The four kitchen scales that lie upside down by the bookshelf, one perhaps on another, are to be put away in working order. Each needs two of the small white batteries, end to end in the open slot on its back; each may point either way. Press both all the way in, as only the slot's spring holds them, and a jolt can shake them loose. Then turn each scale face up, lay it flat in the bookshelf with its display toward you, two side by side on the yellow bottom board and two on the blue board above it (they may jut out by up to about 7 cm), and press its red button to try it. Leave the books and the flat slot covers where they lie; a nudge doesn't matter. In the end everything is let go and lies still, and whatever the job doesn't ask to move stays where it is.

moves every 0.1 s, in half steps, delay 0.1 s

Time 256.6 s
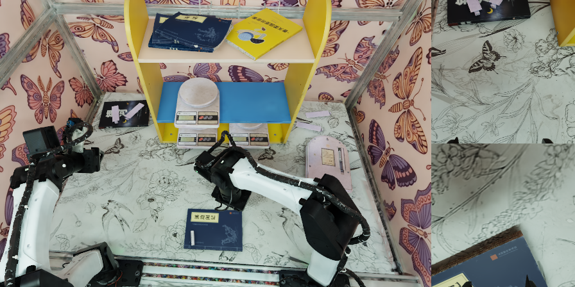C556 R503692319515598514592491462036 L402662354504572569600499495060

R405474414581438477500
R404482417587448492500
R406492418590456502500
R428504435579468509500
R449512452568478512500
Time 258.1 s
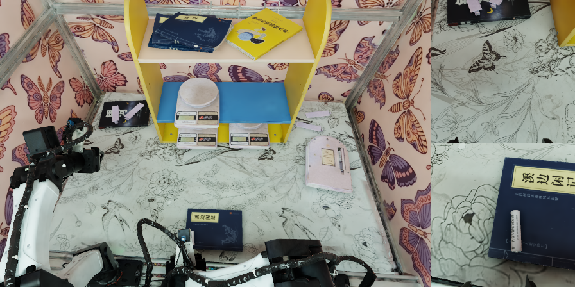C556 R473696289490572569599504509036 L402662354504572569600499495060

R526498518514502492500
R518496514510502493500
R510496507507502496500
R504496505
R501498502
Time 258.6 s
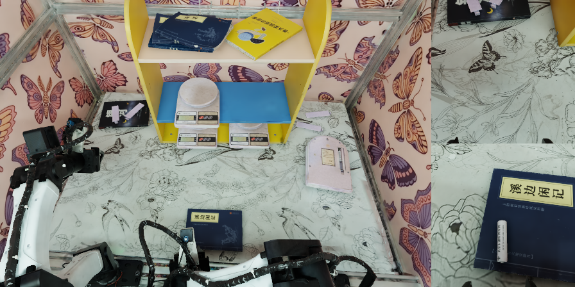C556 R477695291494568573600500509036 L402662354504572569600499495060

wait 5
R498498499
hold
hold
hold
R494502502496498501500
R491506505494496502500
R487514514492496502500
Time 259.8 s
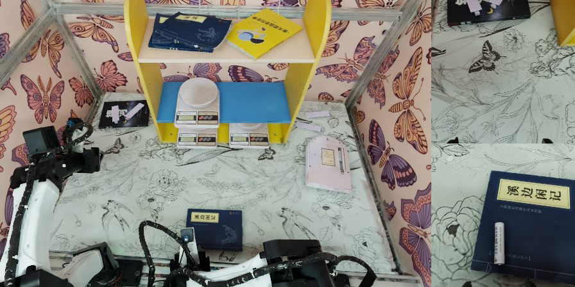C556 R477696291494567574600499509036 L402662354504572569600499495060

R487522520488496501500
R491532527486496502500
R495540528485494500500
R500546523487494497500
R498544515489494499500
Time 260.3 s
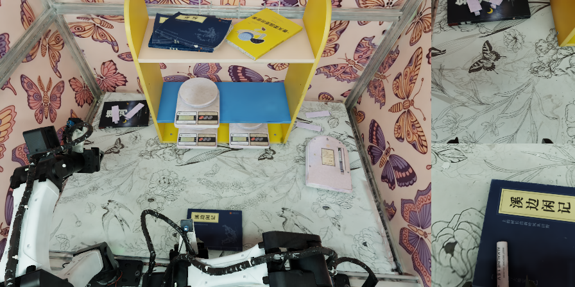C556 R476699298495570572600500507036 L402662354504572569600499495060

R498540507492494500500
R501544502491494498500
R504538499493496496500
R506532498493496496500
R505526496493496496500
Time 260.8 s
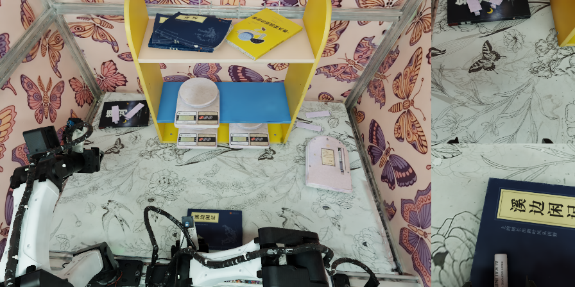C556 R475703300494570571600500508036 L402662354504572569600499495060

R505522495493496498500
R505520495493496498500
R507520494493496496500
R507520494493498496500
R507518494493498496500
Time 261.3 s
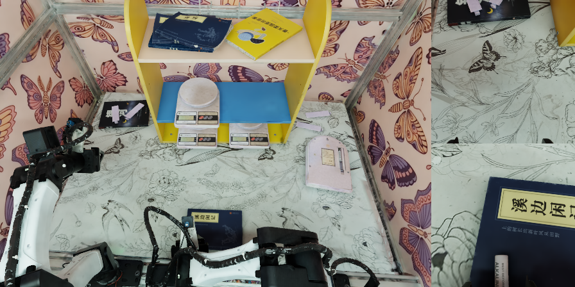C556 R475704300494571571600500508036 L402662354504572569600499495060

R507516494493498498500
R505512496
R501506498
R496498499
R496498499
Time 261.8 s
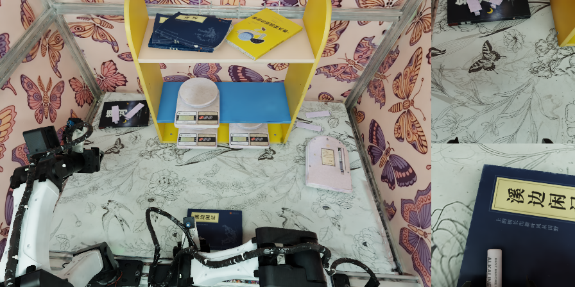C556 R477706300495572569600499509036 L402662354504572569600499495060

hold
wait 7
R498498499500500500464
R498498499500500500464
R500496500502500499484
R500496500502500499492
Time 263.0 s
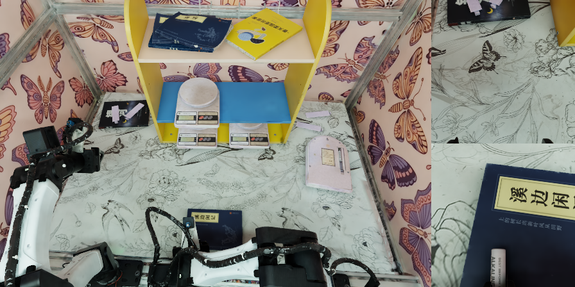C556 R476706300494573568600500509009 L402662354504572569600499495060

R501498502502500499491
R501498502502500499491
R502498499
hold
R504494501
R507492502501500498491
R508480500501500496491
R510470497500500494491
R513454496500498492491
R518442497497498490491
R543436513491496482491
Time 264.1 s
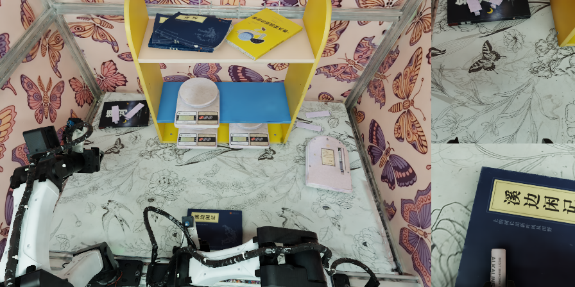C556 R478703300498573568599494509009 L402662354504572569600499495060

R565434525484496471491
R600442547472498460491
R626452564464500454491
R649464573453506457491
R659472572446508461491
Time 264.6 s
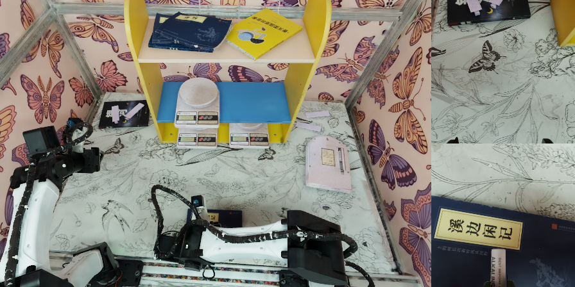C556 R494692311515582556597477507009 L402662354504572569600499495060

R664482566441512473491
R664488558439512482491
R658490553443512497491
R656488552448512508491
R652486553459510518491
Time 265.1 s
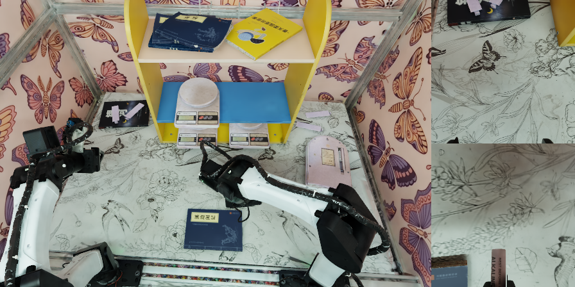C556 R527688331530593523595470496009 L402662354504572569600499495060

R646484555467506524491
R643480560481502528491
R639474567494498531491
R641472573509492531491
R640474579518488528491
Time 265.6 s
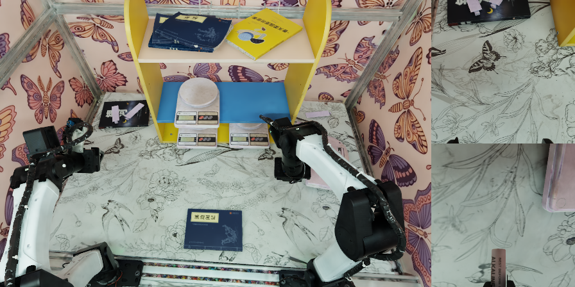C556 R563685343519598505597482483009 L402662354504572569600499495060

R644482584529486523491
R646490590536484519491
R642512585535482513491
R639526582536484511491
R610534567533486507491
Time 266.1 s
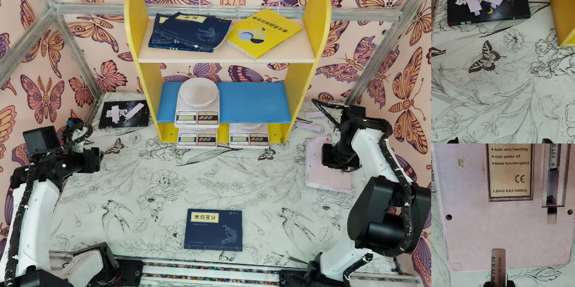C556 R597686354510598517597494477009 L402662354504572569600499495060

R588536556531488506491
R550530544524490504491
R521532531518492503491
R500526521511492503491
R493524512507494504491
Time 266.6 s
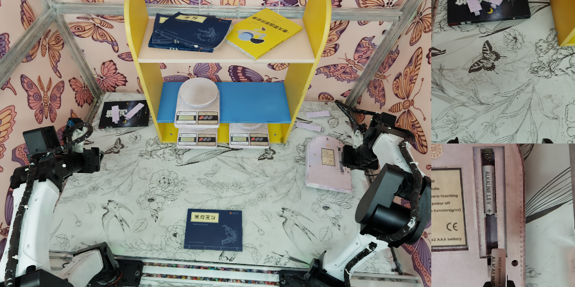C556 R609692358508596526597498478009 L402662354504572569600499495060

R493518510505494505491
R493516510505494505491
R491514511505496505491
R491512511505496505491
R491512511505496505491
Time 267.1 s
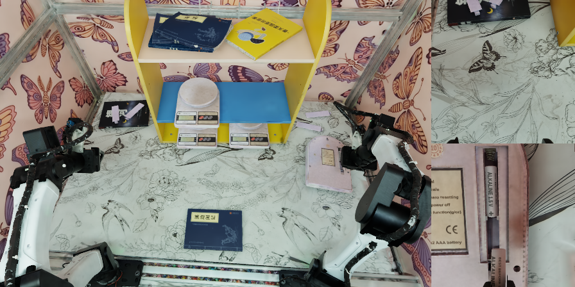C556 R609693358508596526598498478009 L402662354504572569600499495060

R492512508505496505491
R494510508505496503491
R495506505
R498500507
hold
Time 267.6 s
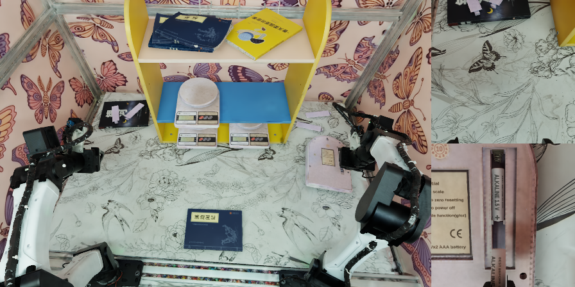C556 R608694359506596528598500480009 L402662354504572569600499495060

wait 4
R502502499
R502504499
R502510501
R502516501
R500522500
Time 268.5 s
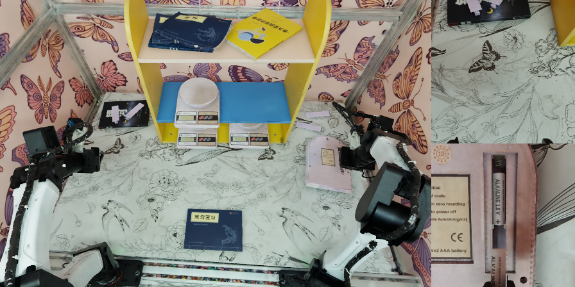C556 R608695360506596529598500480010 L402662354504572569600499495060

R499526498
R499522498
R500518500
R502510506
R502506508
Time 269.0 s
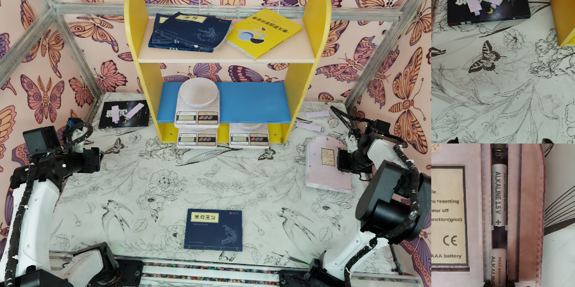C556 R608699359505596528598500480009 L402662354504572569600499495060

R505502511
R506500515
R507496519
R508494523
R506494521
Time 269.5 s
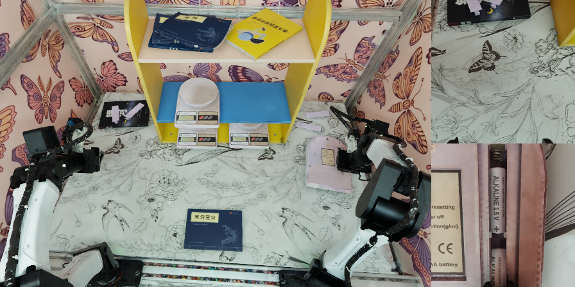C556 R609700361505596528598501480009 L402662354504572569600499495060

R505494517
R504494513
R503492512
R503494510
R503492510
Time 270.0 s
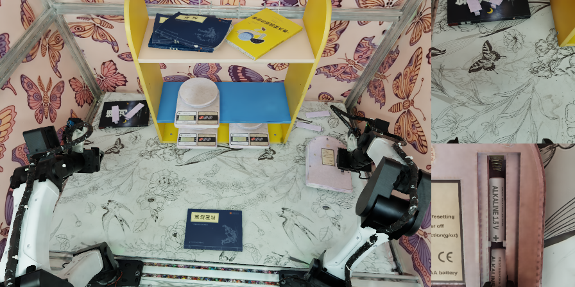C556 R609700362505596529598501480010 L402662354504572569600499495060

R502494508
R501494504
R502496501
R501498498
hold
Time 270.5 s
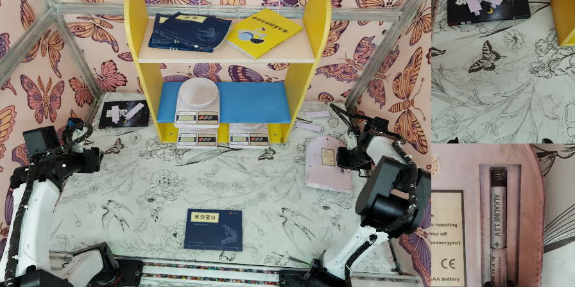C556 R609700363506596529598500481010 L402662354504572569600499495060

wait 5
R501498502
R501500504
R501500504
R502502506
R502504506
R502504506
R502504506
R502504506500498500514
R502502506500498500514
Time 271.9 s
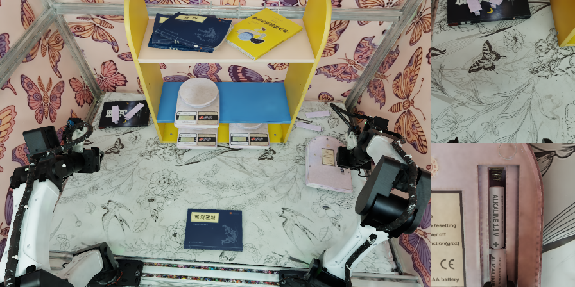C556 R609700363506596529598500480010 L402662354504572569600499495060

R502500508504498499512
R503498510506498498500
R508492506514500498500
R512488505520500497500
R507484494524500495500
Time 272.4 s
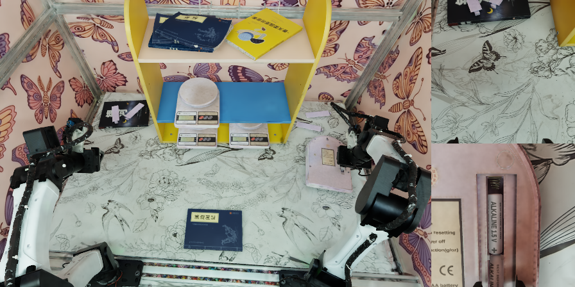C556 R610700365507595531598499480022 L402662354504572569600499495060

R500474485528500496500
R498474478526498497500
R500474479524498495500
R501478487520498497500
R497484490516496498500
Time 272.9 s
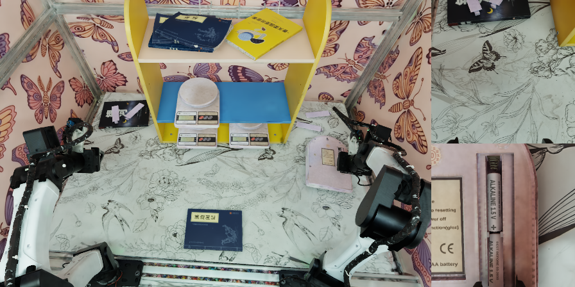C556 R609699360509592539598500479022 L402662354504572569600499495060

R498488499514496498500
R498490501512496499500
R499488504510496499500
R497488505510496499500
R497488505508496500500
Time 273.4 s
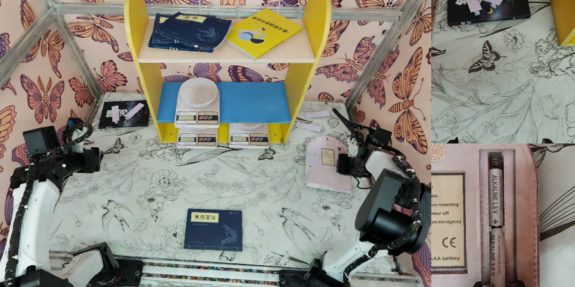C556 R608699359509591541598500479022 L402662354504572569600499495060

R497488505508496500500
R499488502508496500500
R499488502508496500500
R499488502508496500500
R496490501508496500500
R498492501506498498500
R502494499
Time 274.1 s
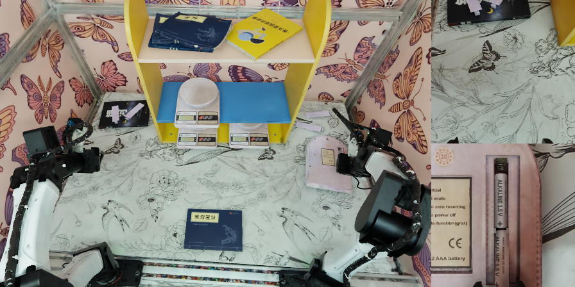C556 R608698360508589544598500481022 L402662354504572569600499495060

hold
hold
hold
hold
hold
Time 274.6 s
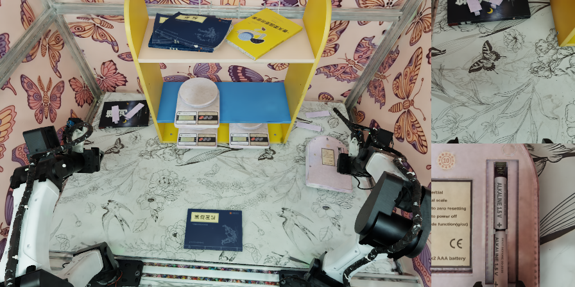C556 R608697360509589545598500481022 L402662354504572569600499495060

R500502492496500501500
R500502485492500502500
R499500475487502504500
R497496468481502505500
R497492466480502503500
R500486469480500502500
R501492475484500500500
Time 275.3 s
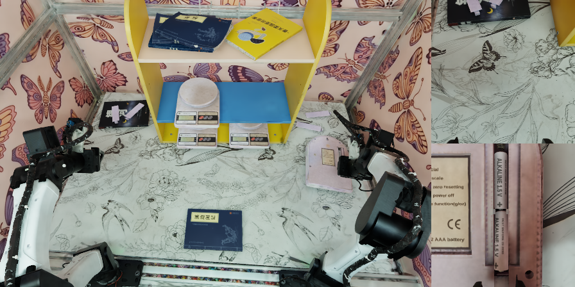C556 R607698355506592538598502480022 L402662354504572569600499495060

R502496479485500500500
R503504489489500499484
R504506499493500496484
R505506505495500495492
R505508509493500498500
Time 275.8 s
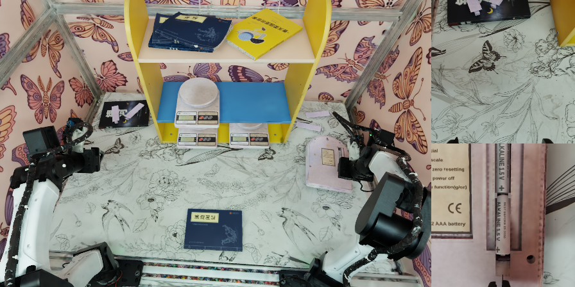C556 R607698353505594534598502481003 L402662354504572569600499495060

R507508510493500498500
R510508512495502497500
R507510509493502498500
R505510505493502498500
R505510505493500498500
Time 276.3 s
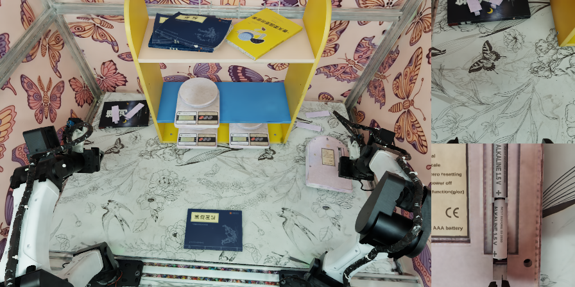C556 R607698354505594534598501481003 L402662354504572569600499495060

R504510505493500498500
R504510505493500498500
R503508503
R498506501
hold
R497502497
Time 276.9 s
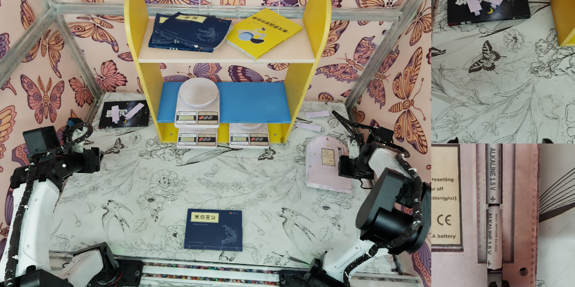C556 R608699355507594532598500481003 L402662354504572569600499495060

hold
hold
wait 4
R501500502
R501500504
R500500508
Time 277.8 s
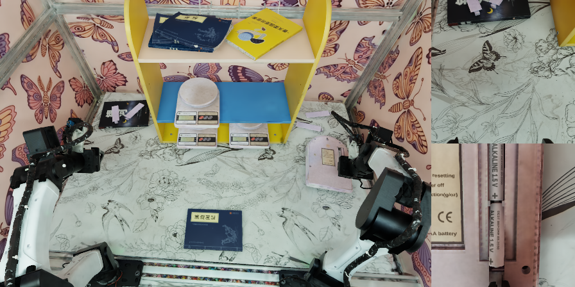C556 R608699355506595532598500481003 L402662354504572569600499495060

R501500510
R499500513
R498502515
R500500515502502501500
R503500512
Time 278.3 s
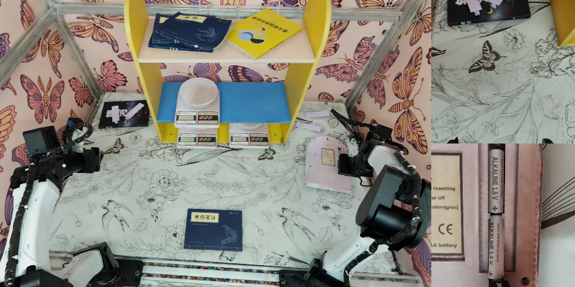C556 R608699357506595532598500482003 L402662354504572569600499495060

R507494509508504500500
R508488508512504499500
R507484510518502497500
R506480513524502495500
R504480513526502495500
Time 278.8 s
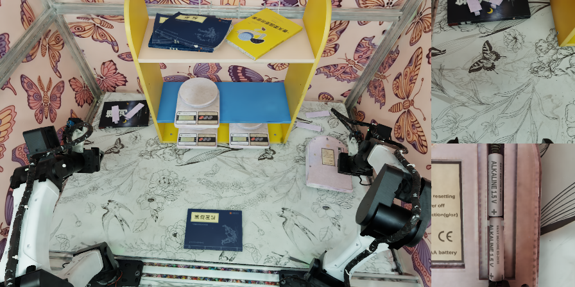C556 R609699358507594534598499481003 L402662354504572569600499495060

R504480513526502497500
R501482512522500498500
R498486509518500499500
R497488505515500500500
R497488503511500501500
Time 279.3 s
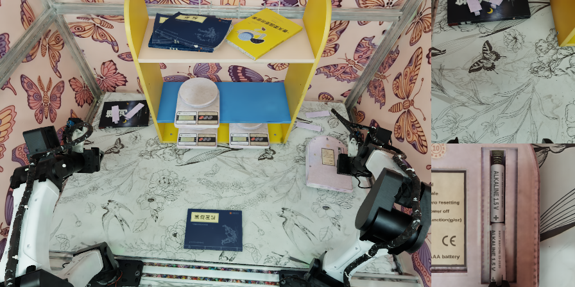C556 R609699359509591540598498481003 L402662354504572569600499495060

R497488503511500501500
R499488502511500501500
R499488502511500501500
R497488503511500501500
R499488502509500502500
R501490502
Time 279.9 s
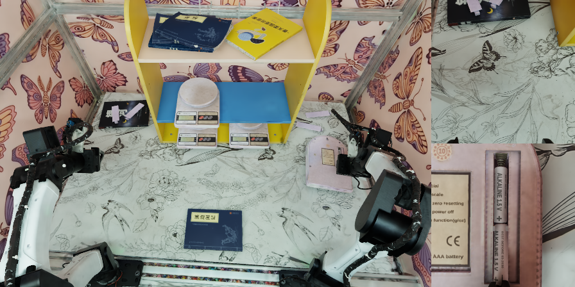C556 R608698359508590543598500482003 L402662354504572569600499495060

R502494501
hold
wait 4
R499504498
R499506498
R498510499
